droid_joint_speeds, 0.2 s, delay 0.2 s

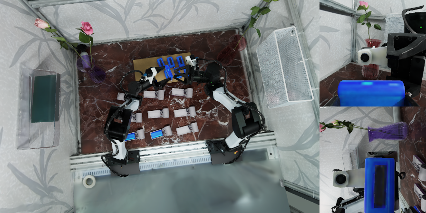R joints 14 108 59 41 -62 88, 409 -47 217, 23 97 -7, -9 -5 -99, 66. L joints -21 122 59 76 49 -16, 424 4 207, 32 -93 15, -94 -31 11, 68. Camera 108 72 1103, 16 -2 -99, -11 -99 0

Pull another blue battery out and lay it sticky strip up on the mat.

[0.05, 0.05, 0.07, -0.05, 0.05, -0.02, 0.38, 0.00, 0.00, 0.00, 0.00, 0.00, 0.00, 0.42]
